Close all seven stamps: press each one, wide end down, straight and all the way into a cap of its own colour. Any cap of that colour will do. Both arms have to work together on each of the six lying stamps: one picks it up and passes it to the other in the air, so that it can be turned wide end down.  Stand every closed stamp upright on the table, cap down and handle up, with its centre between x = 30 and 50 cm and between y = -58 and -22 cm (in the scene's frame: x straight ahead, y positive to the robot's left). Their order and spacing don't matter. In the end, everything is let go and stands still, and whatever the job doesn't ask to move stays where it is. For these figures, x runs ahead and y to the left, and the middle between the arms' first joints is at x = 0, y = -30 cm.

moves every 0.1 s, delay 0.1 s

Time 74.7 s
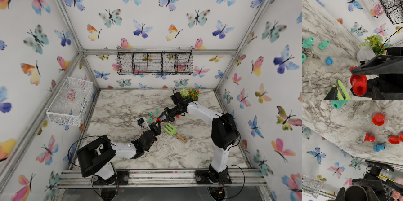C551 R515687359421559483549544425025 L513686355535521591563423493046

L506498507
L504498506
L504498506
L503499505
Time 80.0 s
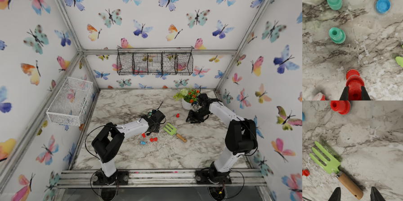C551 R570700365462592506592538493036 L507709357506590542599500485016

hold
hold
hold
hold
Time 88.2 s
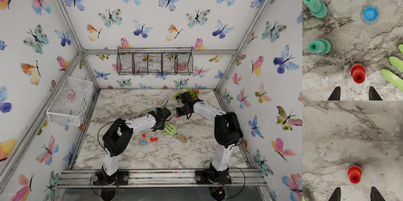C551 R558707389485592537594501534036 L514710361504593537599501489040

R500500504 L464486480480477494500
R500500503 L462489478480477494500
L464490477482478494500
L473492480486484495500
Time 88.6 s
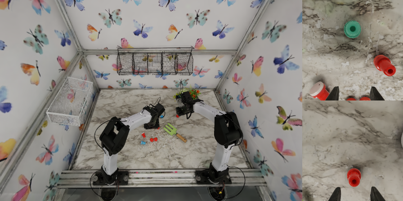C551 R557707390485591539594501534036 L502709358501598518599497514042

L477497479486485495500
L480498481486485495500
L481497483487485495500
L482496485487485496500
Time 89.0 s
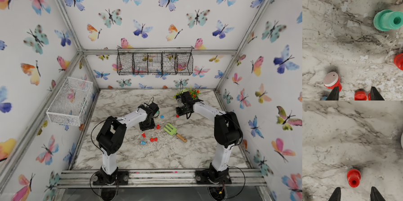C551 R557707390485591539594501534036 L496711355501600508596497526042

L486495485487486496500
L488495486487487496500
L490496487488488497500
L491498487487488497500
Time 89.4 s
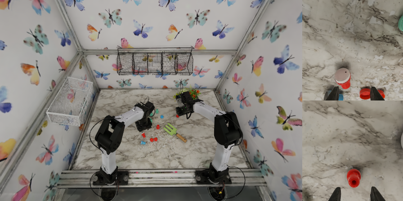C551 R557707390485591539594501534036 L492712353504600499592497538042

L492499487487487497500
L493499488487488497500
L495497491490491498500
L497496493493494498500
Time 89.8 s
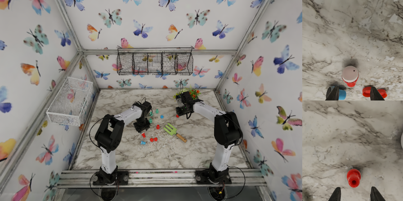C551 R557707390485591539594501534036 L489713351507599490588499548042

L498494495495496499500
L499494496496496499500
L498494496496497499500
L498494496496497499500
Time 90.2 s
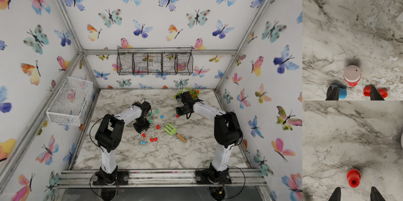C551 R557707390485591539594501534036 L489713350507599488587499549042

L498494496496497499500
L499495497497498500500
L500496497
L500498498
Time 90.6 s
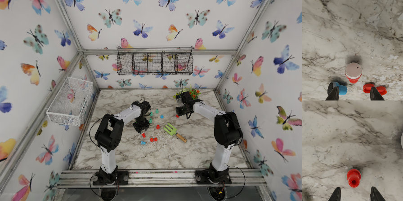C551 R557707390485591539594501534036 L489712350508599486586500551042

hold
hold
hold
hold
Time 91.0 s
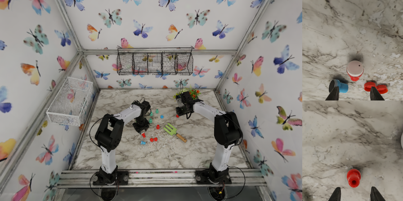C551 R557707390485591539594501534036 L489712349508599485586501551042

hold
R499503504502500501500 L499499500
R497507508504500502500 L497498498499500500500
R497518506503500501500 L495494497
R499531501500500500500 L492490497499501500500
R500531497 L489485497
R501525496498500499500 L487480498
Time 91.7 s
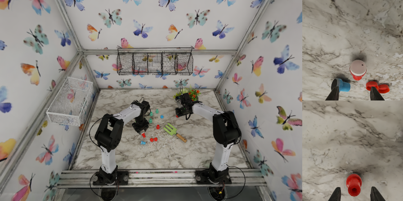C551 R557714390485591539594501534036 L487711348507598483585503552042

R500512499 L485476498
R499504502 L483472499502503499500
R500503502 L483473500503503499500
R500503500 L482477500503503499500
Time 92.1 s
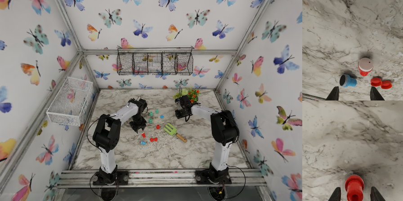C551 R557716390485591539594501534036 L483706349508598482585503552042

R500503500 L483482499503502499500
R500503499 L485485499503502499500
R500503499 L488488499503502499500
R500502499 L490489498503502500500
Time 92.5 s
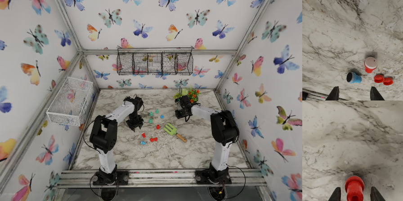C551 R557717390485591539594501534036 L478703349508598483585502553042

R500501500500500500464 L493491498503502500500
R500500500500500500464 L494492498503502500500
R500500500500500500484 L495492498503502500500
R500500500500500500484 L495493498503502500500
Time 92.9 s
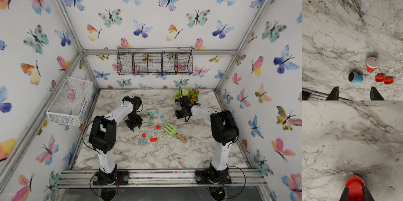C551 R557717390485591539594501534017 L478703349509598483585502553042

R500495499499500500484 L496493498503502500500
R501490498 L496493497
R500476497 L496495497
R499461496 L497499497
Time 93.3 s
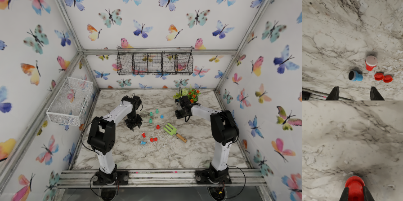C551 R558717389486591538594501534017 L477700349510598486586499552042

R491453489 L497502498
R483447483502499501490 L498502499
R475452473502498501490 L499501500
R472460469502497501490
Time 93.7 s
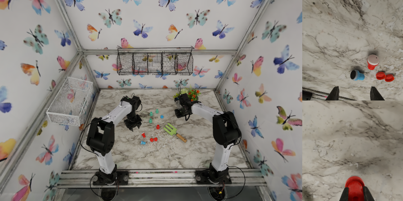C551 R555709386486592536593500536017 L477701349509599485586500551042

R473467468501498501490
R473473467501498501490
R474478465501497501490
R474481464501497502490
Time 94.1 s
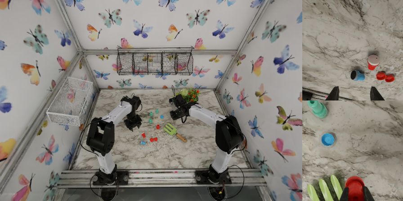C551 R542702375482592536590500544017 L477701349508599486586500551042

R483484474
R483485476502498502490
R480487475503497502490
R475489470503495502490
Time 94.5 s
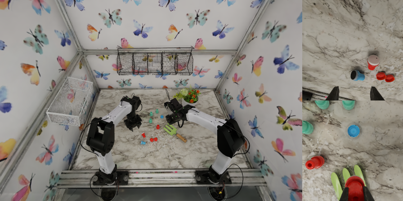C551 R535701367481592535587500549017 L477701349508599486586500551042

R469490468503494503490
R469492470504494504490
R474492476504496504490
R476495476503496504490
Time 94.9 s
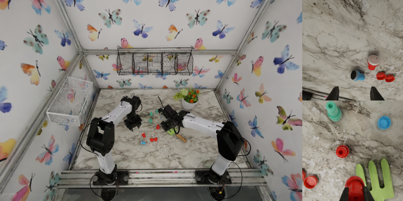C551 R526703356478592532582500557017 L477701349508599486586500551042

R475495478503496504490
R481495483503498504490
R483497484503499504490
R486499487502500503490
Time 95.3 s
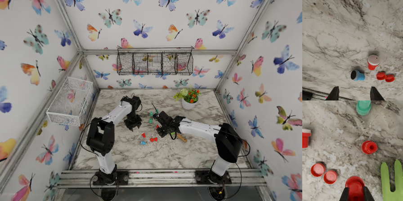C551 R519705348475592531577500563017 L477701349508599486586500551042

R487499488502500503490
R490496492502501503490
R492498494
R494499495
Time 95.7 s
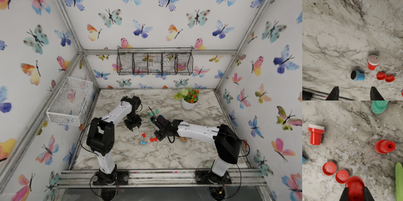C551 R515706344473591531576500565017 L477701349508599486586500551042

R493500494501502501490
R494501493
R496502495
R496502496
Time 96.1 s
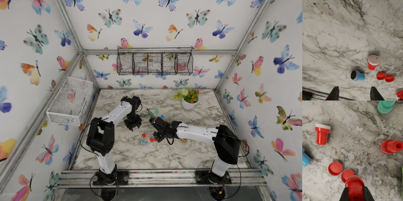C551 R513707342472591532575500566017 L477701349508599486586500551042

R496502495500501500490
R496502495
R497501496
R499500498
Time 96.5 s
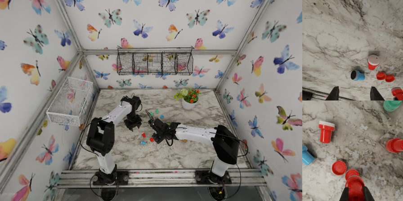C551 R512708340472591531575500566017 L477701349508599486586500551042

hold
hold
hold
hold
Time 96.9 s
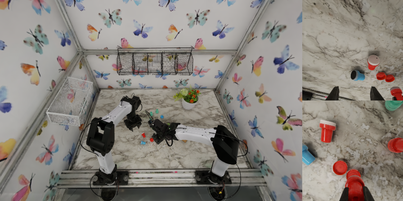C551 R512708340472591531575500566017 L477701349508599486586500551042

hold
hold
hold
hold
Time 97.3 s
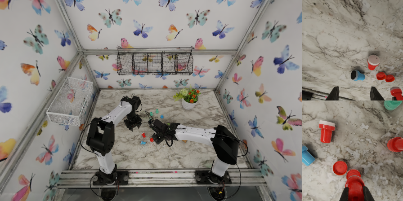C551 R512708340473591532576500565017 L477701349508599486586500551042

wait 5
R497500502501500501490
R495502503501500502490
R497510501
R501518498499500499490
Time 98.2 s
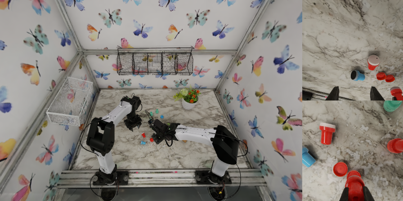C551 R512708340472590533576501565017 L477701349508599485586500551042

R502519497
R500515499
R498509501
R498506501
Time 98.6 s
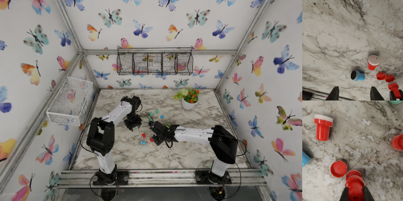C551 R512713339472591532576500565017 L477701349508599485586500551042

R499505501
R499505500
R500505500
R500505500
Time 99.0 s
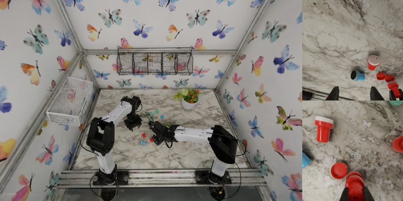C551 R512713340472590532576500565017 L477701349508599485586500551042

R500506500
R500505500
R500507500
R500509500
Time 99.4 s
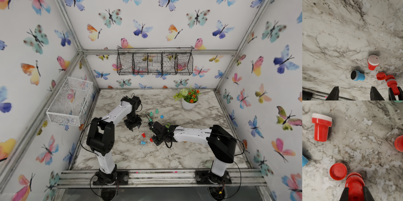C551 R512714340473591532576500565017 L477701349508599485586500551042

R500510500
R500510500
R500507500
R500504500
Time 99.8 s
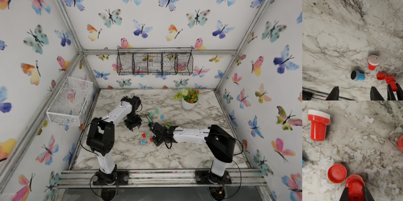C551 R512716340472591532576500565017 L477701349508599485586500551042

R502505499
R502505499
R503501498
R504496497
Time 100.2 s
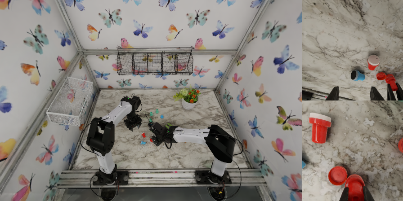C551 R511716340471590533576501565017 L477701349508599485586500551042

R504484497
R504471497498500498490
R509461500499499498490 L501501501
R511452504500498500490 L502501501
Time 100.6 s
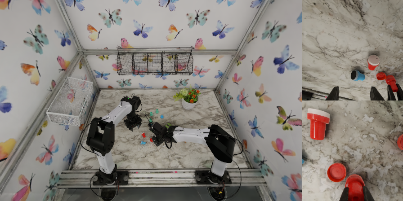C551 R512715339474592531576500565017 L477701349508599485586500551042

R521454511501496502490 L504501501500499500500
R531460517501495502490 L506501501
R529471516501494501490 L507501501
R531478514501494501490 L508502501
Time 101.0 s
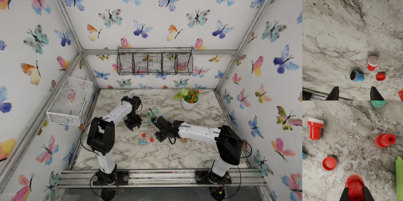C551 R519705344474591532577500564017 L477701349508599485585501552042

R533484512500494500490 L510503501
R538484514500495501490 L512503502
R529483513501496502490 L510503502
R527483513502496502490 L512505503502500499500
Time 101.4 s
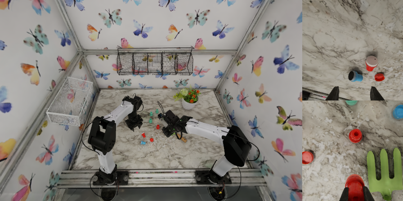C551 R531703351475592531577499564017 L479702349508598484585502552042

R528485513501496502490 L515507504503499498500
R530487513501496502490 L517508504503500498500
R536488517501497502490 L518513502
R536488516502496502490 L519517501
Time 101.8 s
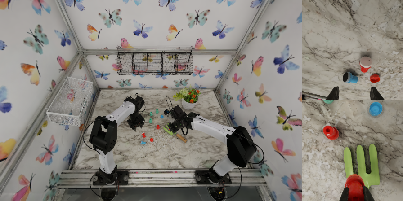C551 R541702357476592532578499563017 L482703351508599487585500553042

R526489511502495503490 L515516499
R524489511503496503490 L514518497499500500500
R521489512503495503490 L512517496
R514488509503495503490 L510515496
